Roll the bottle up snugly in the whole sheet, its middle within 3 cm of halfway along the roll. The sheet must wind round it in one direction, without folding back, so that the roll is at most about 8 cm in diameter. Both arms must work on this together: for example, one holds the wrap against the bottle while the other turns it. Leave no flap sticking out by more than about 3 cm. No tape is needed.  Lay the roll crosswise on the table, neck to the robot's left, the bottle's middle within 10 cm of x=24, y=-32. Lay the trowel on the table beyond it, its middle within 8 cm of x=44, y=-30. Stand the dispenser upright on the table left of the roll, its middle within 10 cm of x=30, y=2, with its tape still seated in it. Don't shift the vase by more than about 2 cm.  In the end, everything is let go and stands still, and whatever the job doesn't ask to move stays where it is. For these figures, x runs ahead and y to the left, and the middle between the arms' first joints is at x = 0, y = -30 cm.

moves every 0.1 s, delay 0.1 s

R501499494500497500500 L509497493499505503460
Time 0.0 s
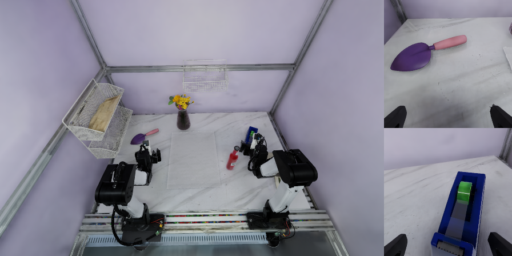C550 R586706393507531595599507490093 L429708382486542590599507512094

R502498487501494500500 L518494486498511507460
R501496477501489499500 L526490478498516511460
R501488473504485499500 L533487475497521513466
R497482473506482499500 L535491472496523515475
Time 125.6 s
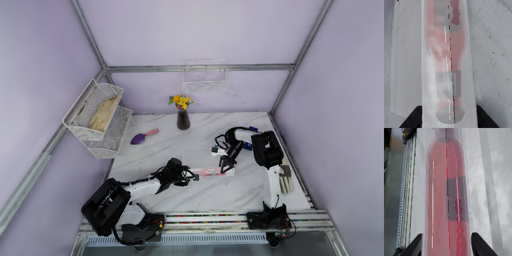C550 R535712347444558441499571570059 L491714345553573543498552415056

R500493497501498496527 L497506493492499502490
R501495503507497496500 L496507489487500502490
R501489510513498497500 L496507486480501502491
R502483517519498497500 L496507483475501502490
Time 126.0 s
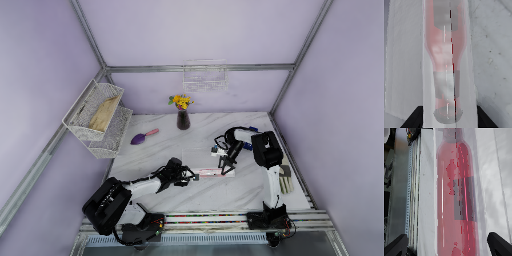C550 R535710345445556438500574567091 L491715345553575540498548412055

R501477522527499499500 L496506482471501502490
R500471524532500502500 L497505479468501502490
R497467523535501505500 L497504479467502502490
R494465521536501506500 L498502478467502501490
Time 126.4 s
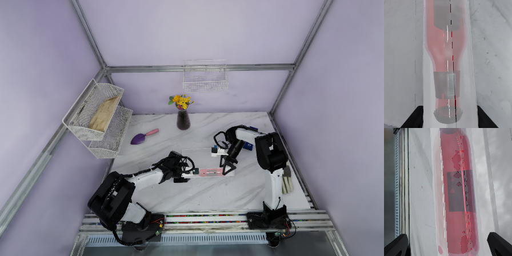C550 R537709347452569447502562578092 L490715346553581524500529404055

R492471518536501507500 L499500478467503501490
R492475516536501507500 L499499477467503501490
R492478514536501507500 L499498477466503500490
R491478515537501508500 L499497476466503500490
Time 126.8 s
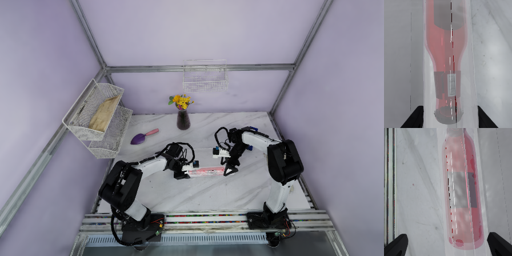C550 R538705346453581466502540592092 L490715347552585504501504400054

R491477516537501508500 L499495475465503500490
R490476516537501509500 L500494475465503500490
R490475515536501509500 L499492476465502500490
R489474514536500509500 L498491476465502500490
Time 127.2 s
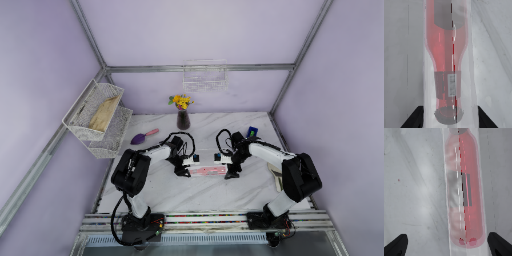C550 R539705344454588488501514599092 L491715347553583482500479402054

R489473513536500509500 L498491477465501500490
R489473514537500509500 L498490476464501500490
R489473514537501509500 L499491476465501500490
R489472513537501510500 L499492477465501501490
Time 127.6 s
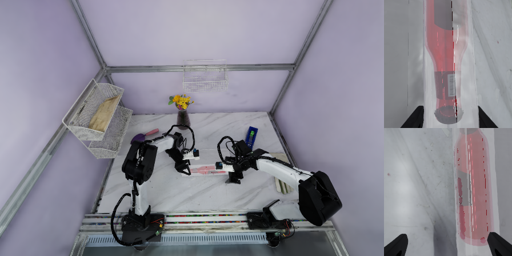C550 R540706340455589509499489599092 L492714349553576463500457410054

R487474516536501511500 L499493478468501501490
R486475517535500511500 L499495479470501501490
R485479518531500511500 L499497480475501502490
R485478521527499512500 L499499480479502502490
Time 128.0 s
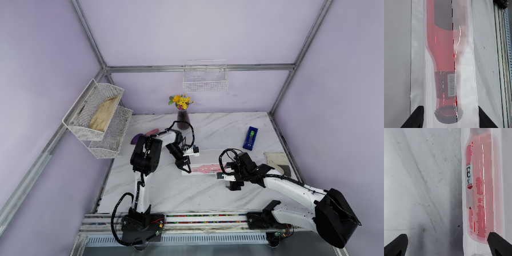C550 R540709337455584529496466594092 L492713350555566449500439421054

R484474523524500513500 L498500481483502502490
R483470523520499513500 L497501483486502503490
R483472520517498511500 L497502483488503503490
R485474518514498510500 L498502484490503503490
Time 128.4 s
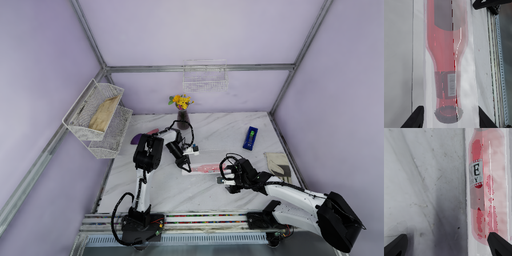C550 R541712337454581538496456590092 L492713350556562445500433426054

R485477516513498510500 L498503484491503503490
R486478514512498509500 L498503484491503504490
R487478513511498509500 L498503484492504504490
R487477513510498509500 L498503484492504504490
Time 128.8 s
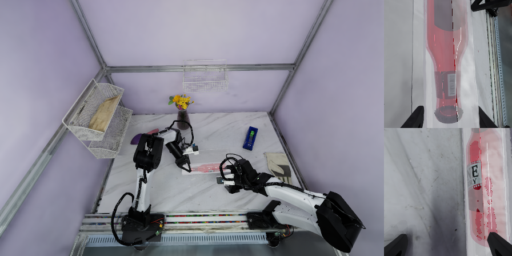C550 R540712338454579541497453588092 L492713351557561445501432426054

R488477512509498509500 L498503484492504504490
R488477512509498509500 L498503484492504504490
R488477512509498508500 L498503484492504503490
R488478511509497508500 L498503484493504503490
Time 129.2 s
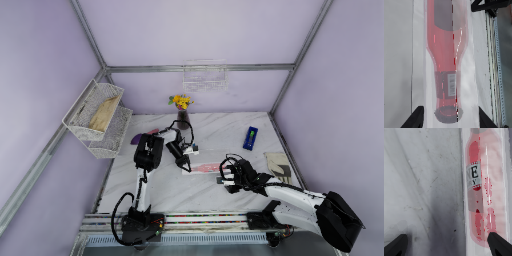C550 R540712338453578542497452587092 L492713351557560444501431427054

R489479510508497508500 L497503485494504503490
R490482508506498506500 L497503486495504504490
R494489505503499504500 L497504487495504504490
R497494502 L497503488495503504490
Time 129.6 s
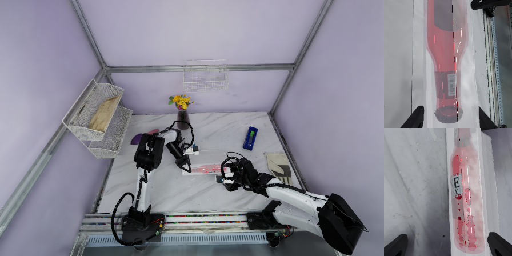C550 R537708341448572545498446584092 L493713349557558442500430429054

R498496501 L497503491496502503490
R499497501 L496503495498501503490
R500497502 L496503497499501503490
R500498502 L496503499500500503490
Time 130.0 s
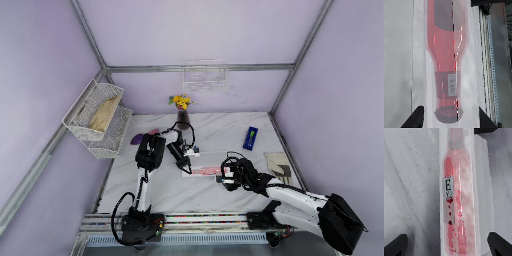C550 R537707341447572545498446584092 L493713347555557439499427431054

L496503499
L496503500
L496503500
L497503501
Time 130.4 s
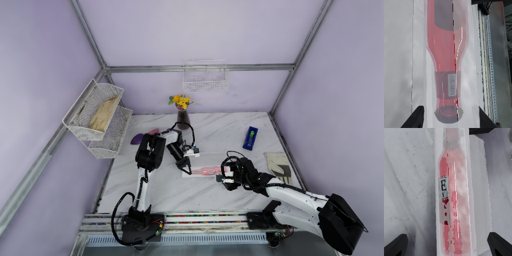C550 R537707341447571546499445584092 L493713346555556438499426432054

L497503502
L497503502
L497503503
L497503503
L497503503502501502490
R500502506501499500495 L497503503502501502490
R499502512502499501495 L497503503502501502490
R498502515503498502494 L497503503502501502490
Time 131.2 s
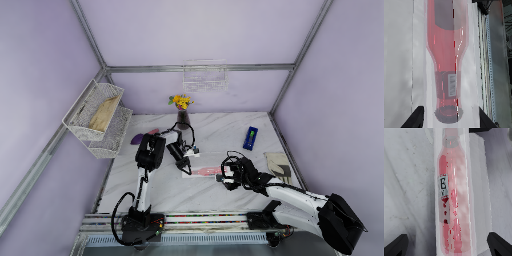C550 R537707342447572546499446584090 L492713346555556438500426433054

R496502512503498502494 L498503503503501501490
R495502510503498502494 L498503503
R496503507502499502494 L498503504
R498504507502499501494 L498503504
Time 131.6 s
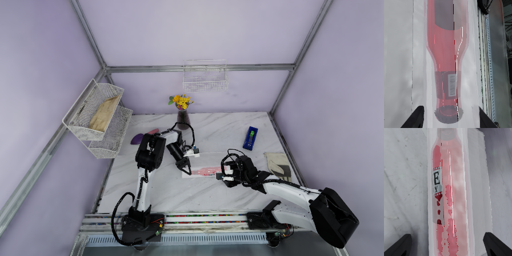C550 R538709345447572546499446584082 L492713346555556438500426433054

R499505505501500501494 L498503504
R500506502500500500494 L498503504
R500505500500500500494 L498503504
R500505500500499500494 L498503504
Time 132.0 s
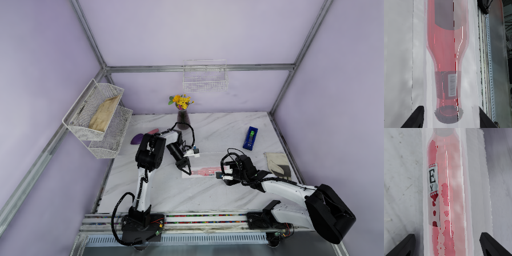C550 R537710346447572546499445584073 L492713346555556438500426433054

R500505500500499500494 L498503504
R500505500500500500494 L498503504503501501490
R500504499500500500494 L498503504503501501490
R500503499500500500494 L498503504
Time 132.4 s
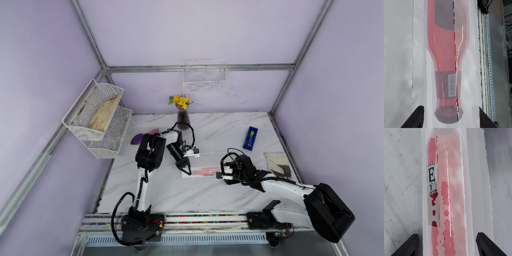C550 R538711347447572546499445584065 L492713346555556438500425433054

R500504498500500500494 L499502504
R500504498500500500494 L499503504
R500504498500500500494 L499503504
R500503499500500500494 L499503504503501501490
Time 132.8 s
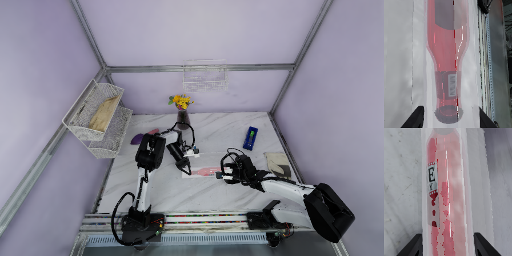C550 R537711347447572546499445584058 L492713346554556437500425433054

R501503499500500500495 L499503505503501500490
R501503499500500500495 L499502505503500500490
R501503499500500500507 L499502505503500500490
R500503499 L499503505503500500490
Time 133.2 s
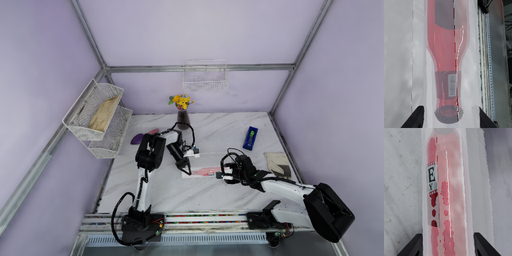C550 R537711347447571546499445584058 L492713346554556437500425433054

R500503499 L499503505503500500490
R500503499 L499503505503500500490
R501503499 L499502505503500500490
R501503499 L499502505503500500490
R501503499 L499503505503500500490
R501505497498500499490 L501500504503500500540
R502507495 L502498503503500500540
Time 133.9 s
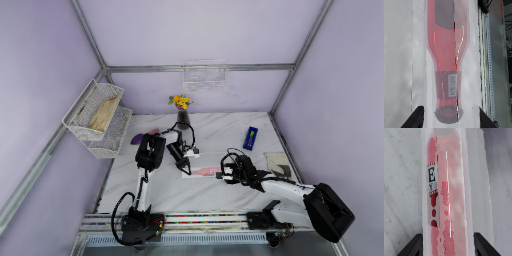C550 R537711347447571546499445584057 L492713345553557437501426433061

R503510490491499499489 L503490505504499499526
R504514484485499498492 L504490512509499499500
R504515480477498498492 L504485519515499498500
R504517476471498497493 L504480526521498498500
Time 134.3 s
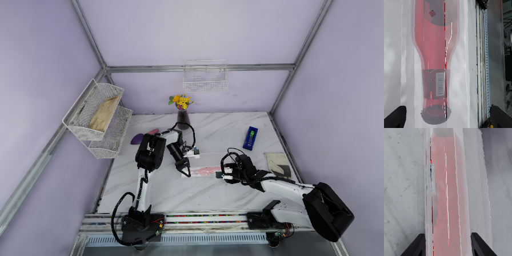C550 R537711347446571545499446584052 L491712344550557435501424434092

R504517473466498497490 L505473530527497496500
R505518470463498497490 L508467531531496494500
R505515468461498498490 L511462527533495491500
R505514466460498498490 L513459522532494489500
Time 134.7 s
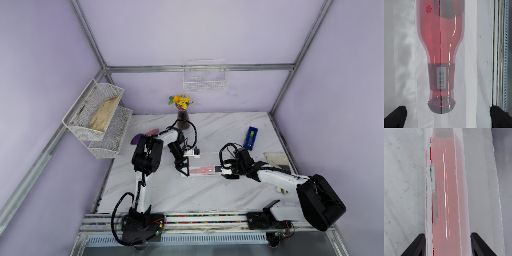C550 R537711349446578532499462593052 L489711348543573447502440420093

R506513464459498498490 L515463516531495488500
R506512463458498498490 L517467512530496487500
R506510461457497497490 L518470509530497487500
R506508459456497497490 L518471509530497487500
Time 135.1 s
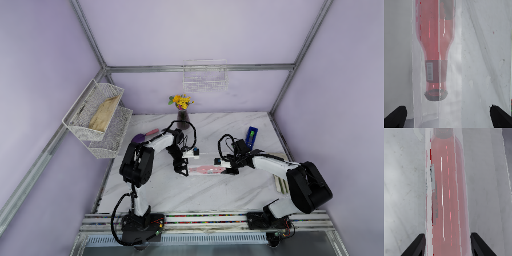C550 R536711352446583513500485599052 L488708348542585469502464407093

R507507458456498497490 L518470510531498487500
R508505456456498497490 L518469510531498486500
R508503456455498497490 L518469509531499486500
R508502456455498497490 L519468509531499486500
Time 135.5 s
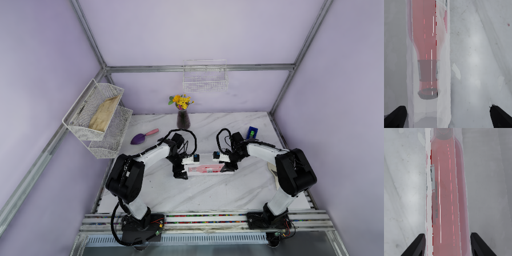C550 R536711353445583492500510600052 L487708345541591491501489401093

R509501457454498496490 L519468508531500486500
R509500458455498496490 L520468506531500485500
R510499460456498495490 L520468505531500485500
R510499462458498495490 L520468505531501485500
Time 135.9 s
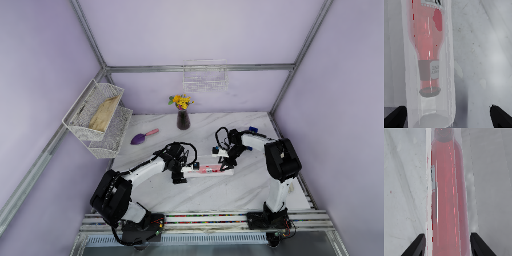C550 R535712353444577469499536593052 L486708342540591514500515401093

R510499465462498494490 L522469508531502484500
R510499469466498494490 L522472508530502484500
R510500473472497494504 L523476510525503484500
R510500477478497494500 L524476511521503483500
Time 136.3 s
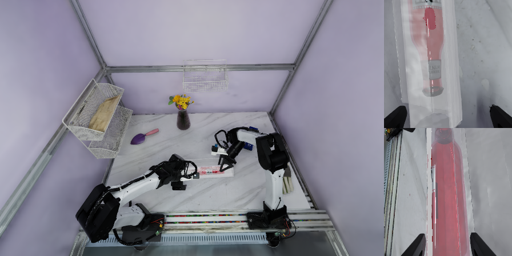C550 R534712351443566452499558581051 L486710340540585535497539408093

R510501479482497494490 L524475511516504483500
R510501481486497494490 L523475508512504484500
R510502482487496495490 L522475506508505485500
R510502484489496495504 L522476505506506485500
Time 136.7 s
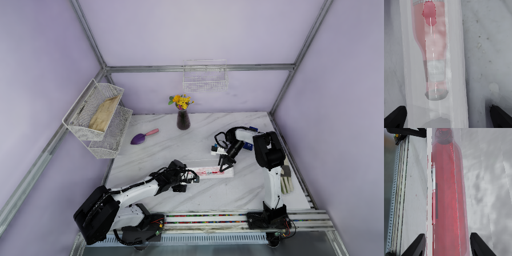C550 R534713350443562447499565576051 L486713341540580544498549413093

R509503485490496494500 L521478503505506486500
R509503485490497494490 L521480502504506486500
R509503485491497495490 L521478503504506486500
R509503485491497495490 L521478502504506487500
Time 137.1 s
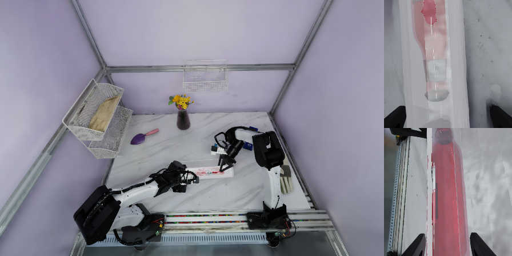C550 R534713350443562446499566575051 L486713341541579546498551414093

R509503485491497494504 L521477502503506487500
R509503485491497494500 L521477502503506487500
R509503485491497494490 L521476502503507487500
R509502485491497495490 L521476502503507487500
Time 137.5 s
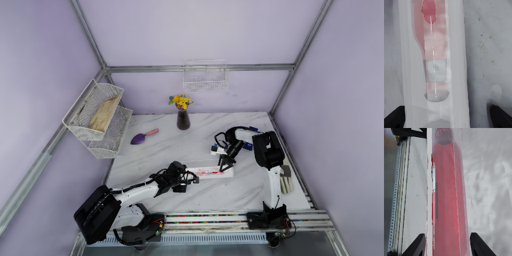C550 R534713350443561445499566575051 L486713341541579546499551414093

R509502486492497495504 L520477501502507487500
R508502489494497495500 L518480499502506489500
R507503491495498495490 L515485499501505492500
R506502493497498496490 L510490499500504495500
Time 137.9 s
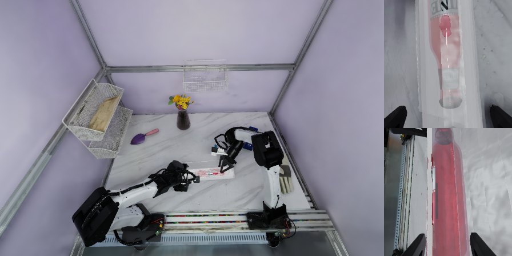C550 R535713348444559442499570571051 L489710342548574547500554416093

R506502495498498496504 L507494499499502497500
R505502497499498497500 L504497500
R504502498500499497500
R502502500501499498490
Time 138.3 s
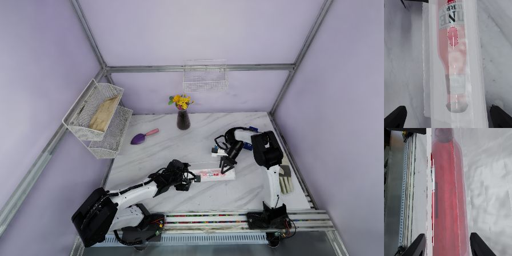C550 R536713347446558439499572569051 L492708341552572545499553415093

R501502501
R500502501501500500504
R500502502
R500502502
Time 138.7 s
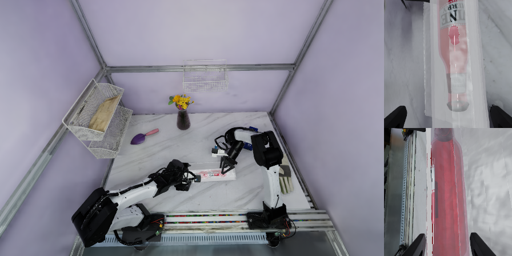C550 R536713346447558439500572569051 L492708341552572545499553416093

R500502502
R500502502 L499502500
R500502502 L499502500
R499502502
R499502502
R499502502
R499502502
R499502502 L502505504502500499495
R499502503 L504510507503501497495
R499502503 L504510507503501497494
R499502503 L501511507503500498494
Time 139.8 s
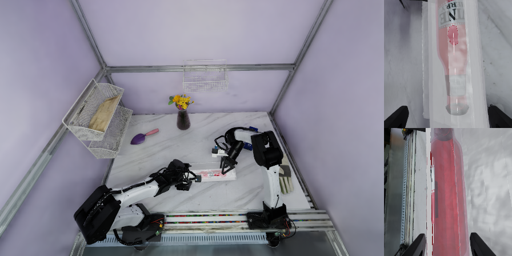C550 R537713346447558438500573569051 L493709342553572544499553415089

R499502503 L498509508503499499494
R498502503 L497508509503499499494
R498502503 L496508509503499499494
R498502503 L496506508503499500494
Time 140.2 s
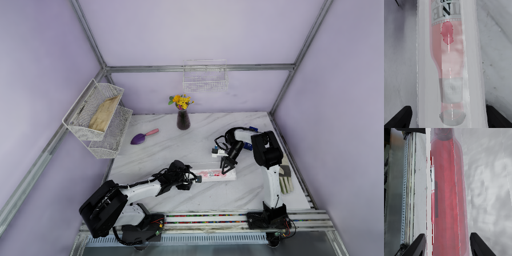C550 R537713346447558438500573569051 L493713342553573543499551414080

R498502503 L495505507503499500494
R498502503 L494505507503499501494
R498502503 L494504507503499501494
R498502503 L494503507504499501494
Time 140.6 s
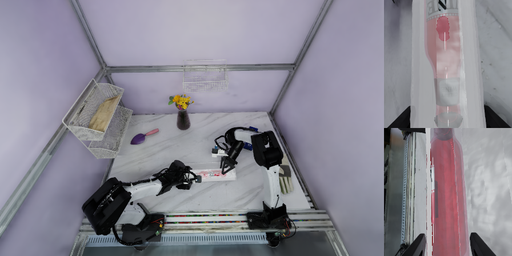C550 R537713346447558438500573568051 L493715342553574542499550413072

R498502503 L494502507504499501494
R498502503 L494503507504498501495
R498502503 L493503507504498501495
R498502503 L493503507504498501507
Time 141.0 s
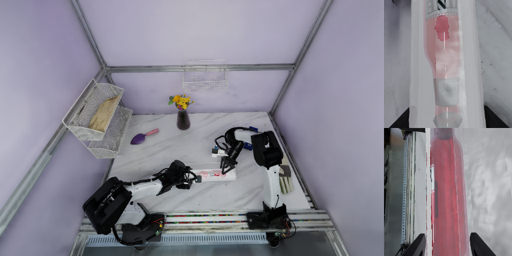C550 R537713346448558438501573568051 L494715342554574541498550413071

R498502503 L493503507504498501500
R498502503 L493503507504498501500
R498502503 L493503506503498501500
R498502503 L493503506503498502500
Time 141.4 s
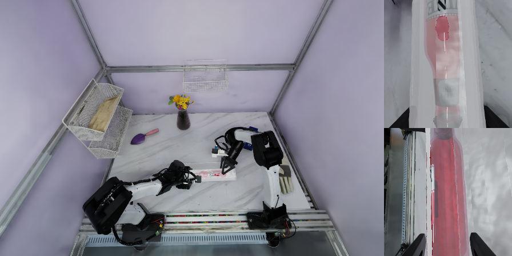C550 R537713346448558438501573568051 L494715343555573541499550414071

R498502503 L493503506503498503500
R498502503 L493503506503497503500
R498502503 L493503506503497503500
R498502503 L493503506503497503500
R498502503 L493503506503497503500
R498502503 L493503506503497503500
R497502503 L493503506503497503500
R497502503 L493503506503497503500
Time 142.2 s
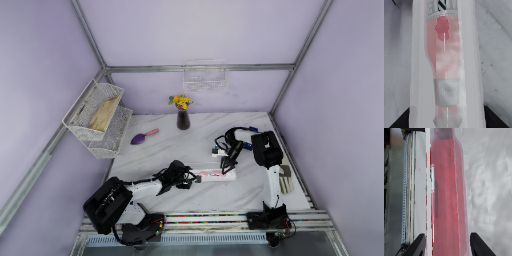C550 R537713346448558438501573568051 L494715343555572541498551414071

R497502503 L493503506503497503500
R498500502502500502540 L492504503501498504490
R499497501502500501540 L491506500499499504490
R496489504504501503527 L491508493491499504479
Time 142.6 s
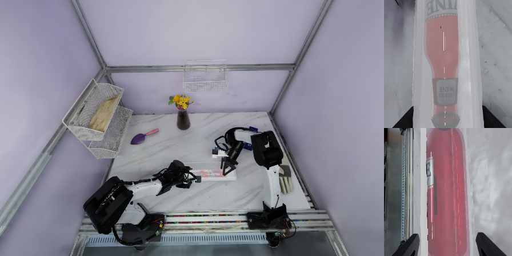C550 R538713345450559436502574567077 L493715344555572543498552415064

R494489511510501504500 L491509487485501504482
R494483518515501504500 L491509485477501504484
R492478524520502504500 L490513480471501505486
R490472527526503506500 L490512478466501504486
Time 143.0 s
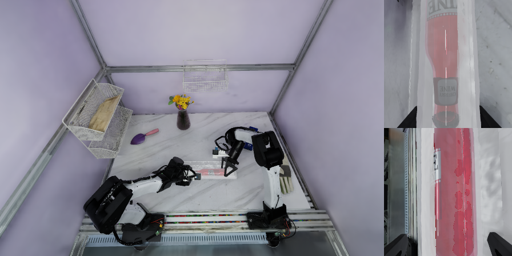C550 R540712344453561436502573569092 L493714345555574539498548412059

R486466528531504509500 L491509476465501504486
R483461522532504512500 L491508475463501503490
R481460518532504513500 L493506473463501503490
R479465513531503513500 L494504473463501502490
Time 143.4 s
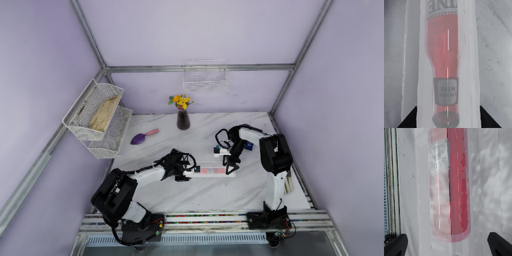C550 R542708349458578453503553585092 L492714347554582521499525403059

R478469511531503514500 L495502472463502502490
R478472508530502514500 L495499472463502501490
R478473508531502515500 L496497471463502500490
R478472509531501515500 L496495470463503500490
